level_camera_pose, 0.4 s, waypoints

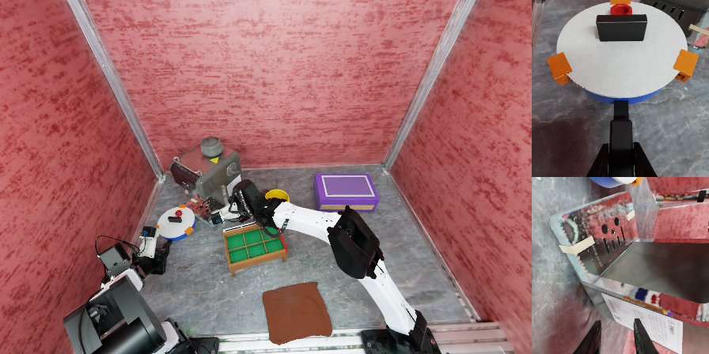R -137 674 528, -57 56 60, -31 -82 47, 24. L -367 736 368, 10 64 77, 99 -2 -11, 18. Camera 803, -1 71 70, 100 2 0
R466668382443556560469418547024 L408684342510564577599498489018

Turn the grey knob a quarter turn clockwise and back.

L407682343509562578599500489000
